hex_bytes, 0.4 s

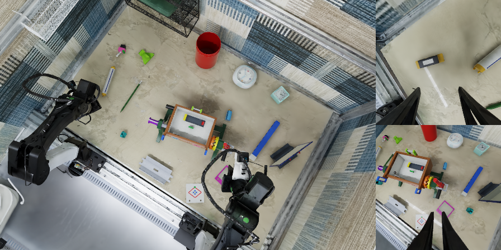R 158 950 22, -7 79 61, 99 11 -2, 17. L -436 1129 286, -24 95 22, 86 10 50, 69. Camera 1189, 0 98 18, 100 0 0

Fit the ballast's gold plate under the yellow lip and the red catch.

800800800800800800D3F86B77084083E8F06583B7
